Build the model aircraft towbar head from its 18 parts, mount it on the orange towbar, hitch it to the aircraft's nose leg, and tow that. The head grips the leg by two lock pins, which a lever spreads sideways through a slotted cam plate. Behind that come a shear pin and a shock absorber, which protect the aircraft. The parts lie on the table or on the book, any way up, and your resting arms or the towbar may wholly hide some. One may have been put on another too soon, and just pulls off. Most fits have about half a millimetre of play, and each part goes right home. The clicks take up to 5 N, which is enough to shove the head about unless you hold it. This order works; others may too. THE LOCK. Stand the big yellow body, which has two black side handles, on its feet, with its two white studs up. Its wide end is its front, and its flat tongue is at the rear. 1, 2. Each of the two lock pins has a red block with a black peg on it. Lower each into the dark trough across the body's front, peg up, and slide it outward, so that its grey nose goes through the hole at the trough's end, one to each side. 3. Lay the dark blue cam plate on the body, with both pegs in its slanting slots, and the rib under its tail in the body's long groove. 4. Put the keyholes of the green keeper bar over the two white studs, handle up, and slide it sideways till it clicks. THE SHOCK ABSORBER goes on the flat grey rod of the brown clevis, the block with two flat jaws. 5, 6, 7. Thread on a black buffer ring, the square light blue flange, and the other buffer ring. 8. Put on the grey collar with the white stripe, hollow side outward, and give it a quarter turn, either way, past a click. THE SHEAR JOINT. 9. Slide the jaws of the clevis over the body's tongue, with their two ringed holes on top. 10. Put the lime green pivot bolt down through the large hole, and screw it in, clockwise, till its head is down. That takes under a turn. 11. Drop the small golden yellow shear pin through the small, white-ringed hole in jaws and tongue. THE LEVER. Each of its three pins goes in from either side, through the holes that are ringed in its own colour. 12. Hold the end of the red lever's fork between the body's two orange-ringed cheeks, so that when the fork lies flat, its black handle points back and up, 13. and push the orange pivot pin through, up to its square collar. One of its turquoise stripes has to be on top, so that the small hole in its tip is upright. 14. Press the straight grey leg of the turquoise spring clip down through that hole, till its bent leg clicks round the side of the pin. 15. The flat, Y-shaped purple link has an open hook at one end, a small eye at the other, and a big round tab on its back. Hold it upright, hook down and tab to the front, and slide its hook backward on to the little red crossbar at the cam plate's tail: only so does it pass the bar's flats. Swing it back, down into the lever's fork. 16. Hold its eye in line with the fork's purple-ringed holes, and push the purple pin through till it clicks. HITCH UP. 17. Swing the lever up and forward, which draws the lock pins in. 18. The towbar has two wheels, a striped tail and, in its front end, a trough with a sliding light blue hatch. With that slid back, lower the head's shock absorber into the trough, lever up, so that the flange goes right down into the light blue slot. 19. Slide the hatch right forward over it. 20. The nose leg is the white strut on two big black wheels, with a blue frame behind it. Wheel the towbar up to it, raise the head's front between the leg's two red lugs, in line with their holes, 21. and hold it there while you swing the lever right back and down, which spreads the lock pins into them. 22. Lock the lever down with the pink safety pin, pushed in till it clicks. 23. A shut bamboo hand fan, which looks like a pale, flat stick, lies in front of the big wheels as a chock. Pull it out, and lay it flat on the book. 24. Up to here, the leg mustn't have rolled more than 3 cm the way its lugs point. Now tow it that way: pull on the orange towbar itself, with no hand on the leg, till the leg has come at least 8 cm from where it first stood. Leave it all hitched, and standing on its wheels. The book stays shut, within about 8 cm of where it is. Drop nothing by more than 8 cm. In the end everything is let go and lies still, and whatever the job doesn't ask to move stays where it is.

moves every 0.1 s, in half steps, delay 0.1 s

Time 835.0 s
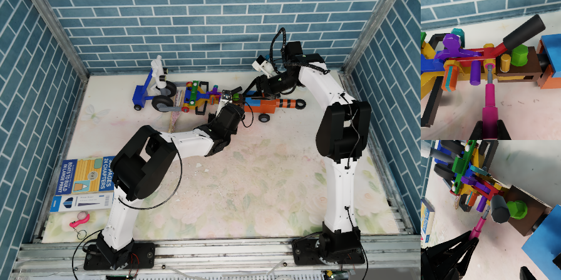C559 R528673401424564510562568538055 L508686392507550586599506488014

L494492517505496497490
L492484527506494497490
L489478533509492495490
L487472535511490495490
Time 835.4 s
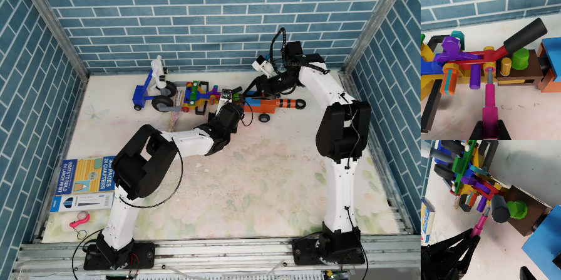C559 R528673401424564510562568538055 L509686395508550586599505489014

L483466538513488494490
L483466536513488494490
L485468534513488496490
L485468536513488496490
